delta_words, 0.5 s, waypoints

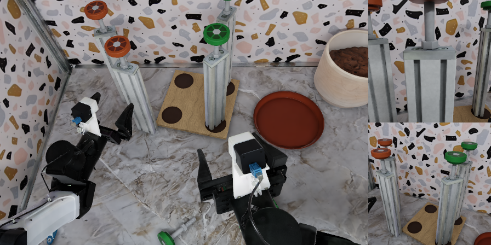R 38 447 215, -26 11 96, 96 -2 27, 86. L -223 589 419, 38 -15 91, 92 0 -38, 92. Camera 853, -7 85 52, 100 8 0

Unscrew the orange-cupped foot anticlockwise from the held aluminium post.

R down 1 cw 1 open 1 L right 12 down 4 away 33 cw 1 open 1
